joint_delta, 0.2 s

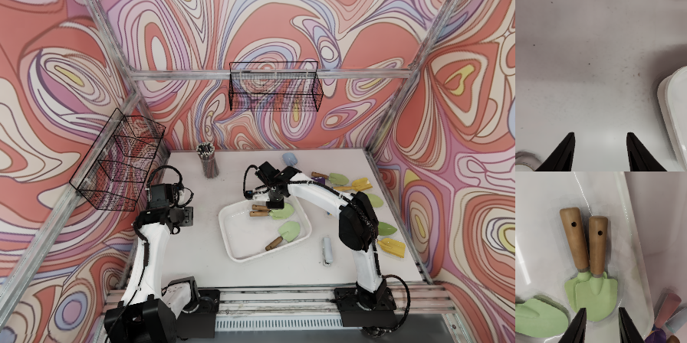R joints 44 120 103 -58 5 -46, 347 6 105, 24 11 -96, 97 -3 24, 32. L joints 11 61 51 -52 4 8, 257 340 163, 48 2 -88, 4 -100 0, 50. Camera -122 64 892, 63 0 -78, -1 -100 -1

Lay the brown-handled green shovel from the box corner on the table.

R504513492514508499499 L500500500500500500499
